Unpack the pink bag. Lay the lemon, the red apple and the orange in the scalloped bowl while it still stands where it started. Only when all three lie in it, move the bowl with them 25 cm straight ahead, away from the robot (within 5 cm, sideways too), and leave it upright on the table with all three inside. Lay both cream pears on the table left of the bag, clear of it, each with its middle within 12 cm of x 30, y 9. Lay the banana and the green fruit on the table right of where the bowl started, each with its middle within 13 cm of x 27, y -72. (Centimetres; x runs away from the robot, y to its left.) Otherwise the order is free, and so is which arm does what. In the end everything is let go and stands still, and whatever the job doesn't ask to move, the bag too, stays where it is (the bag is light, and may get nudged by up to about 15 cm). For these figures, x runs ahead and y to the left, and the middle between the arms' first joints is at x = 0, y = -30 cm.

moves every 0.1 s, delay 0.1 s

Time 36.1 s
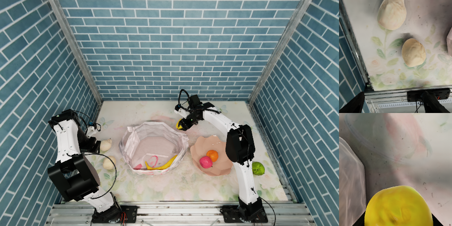C549 R519699394453586521563516576064 L402682341502600498599498489086

R550460450511511506500
R548479447510511506500
R545488449511511507500
R536496461511509507500
R528502472510508506500
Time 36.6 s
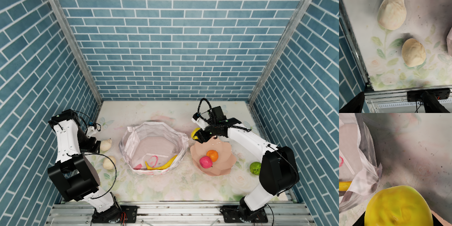C549 R538692370453582532571513569064 L402682341502600498599498489086

R515499489509505505500
R506495499507503504500
R502490505507501503500
R502489504506501503500
R503491502505501502500
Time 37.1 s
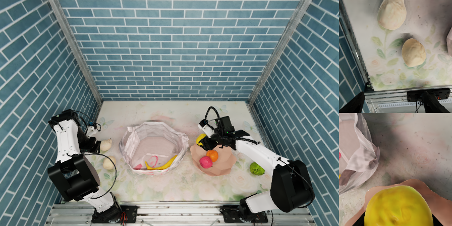C549 R543694365453579539574512566064 L402682341502600498599498489086

R503492500504501502500
R503493499503501501500
R501494500
R501497500
hold
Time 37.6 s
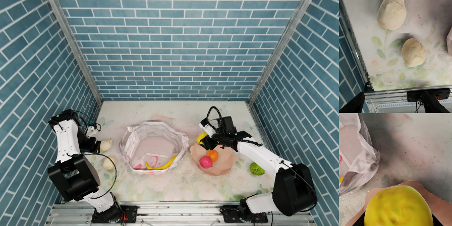C549 R544692365452577542575511566064 L402682341502600498599498489086

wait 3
R504515492500500501500
R508529485500501501500
R507541486
R502541495502501503500
R497530506504501503500
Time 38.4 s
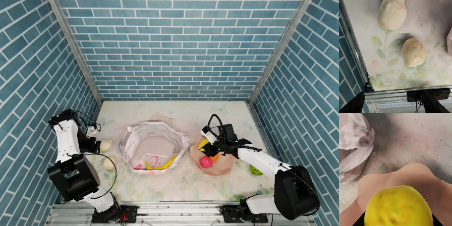C549 R547702359453579541576512564064 L402682341502600498599498489086

R495527510504500503500
R494515510503500503500
R496512505
R499510500499499500526
R499510498497499499526
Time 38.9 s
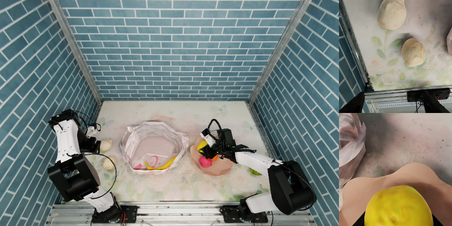C549 R546708362451574546576511564069 L402682341502600498599498489086

R500511496497499499516
R500512495496499498500
R507500489496499499500
R514488483497499499500
R517467472497495495500
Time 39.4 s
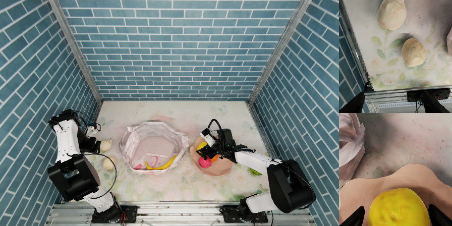C549 R547708362451574546577511563089 L402682341502600498599498489086

R515447465497491492500
R487435467497480486500
R463431474496473480500
R441448477493465475494
R437470477490462470494
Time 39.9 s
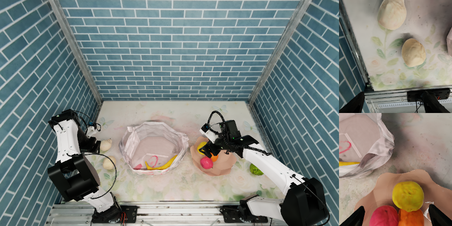C549 R541685355452579537564503577088 L402682341502600498599498489086

R441494478488461469488
R444504477488459470488
R445516473488456474488
R446525470487454478488
R451538466486455482488
